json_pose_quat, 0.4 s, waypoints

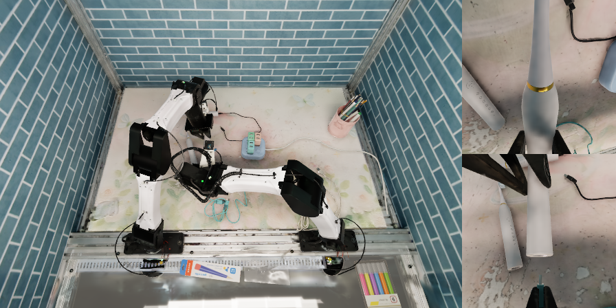R 267 127 101, 76 9 -64, -1 -99 -15, 4. L 384 129 112, -7 -24 -97, -4 -97 24, 23. Camera -157 50 930, 49 -2 -87, -2 -100 1
{"right": {"position": [0.267, 0.127, 0.101], "rotation": [0.066, -0.905, 0.037, -0.418], "gripper": 0.004}, "left": {"position": [0.384, 0.129, 0.112], "rotation": [0.122, 0.992, -0.025, -0.033], "gripper": 0.023}}

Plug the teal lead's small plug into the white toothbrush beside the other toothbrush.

{"right": {"position": [0.276, 0.129, 0.099], "rotation": [0.063, -0.908, 0.036, -0.412], "gripper": 0.000}, "left": {"gripper": 0.000}}
